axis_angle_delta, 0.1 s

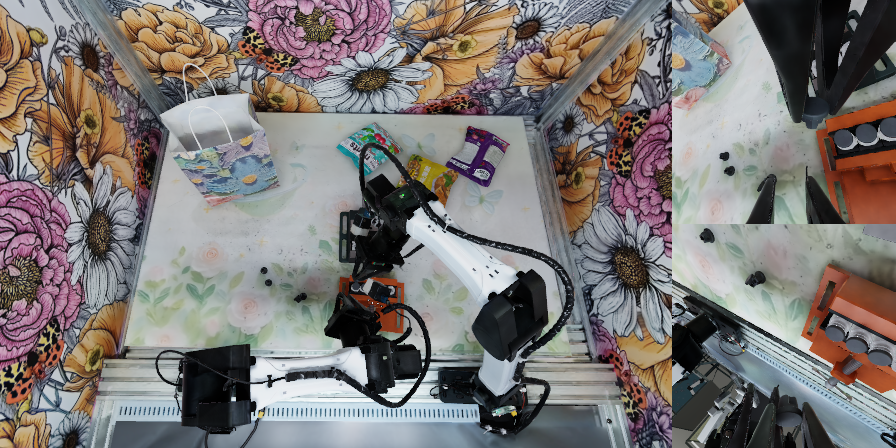R 227 -4 147, -47 44 -77, 7 -85 -53, 18. L 174 27 135, 79 20 -58, -15 -85 -51, 20. Camera 58 51 912, 35 0 -94, 4 -100 1

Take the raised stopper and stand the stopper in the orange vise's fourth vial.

right position: -0.2 -2.2 -0.9; rotation: -0.30 -0.65 0.70 15.7; gripper: 1.4
left position: -1.7 2.4 0.0; rotation: -0.45 0.88 0.13 15.5; gripper: 0.0
